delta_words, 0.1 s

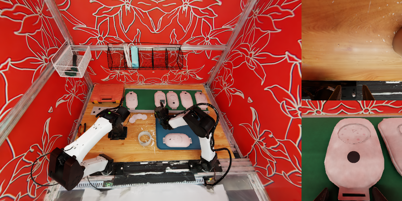R 96 811 574, -3 44 90, 100 2 2, 58. L -171 735 293, 1 100 0, 100 -1 3, 30. Camera 856, 2 78 63, 100 -2 0

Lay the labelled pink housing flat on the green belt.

R right 2 up 9 near 10 tipright 1 open 1 L right 0 tipaway 0 close 1
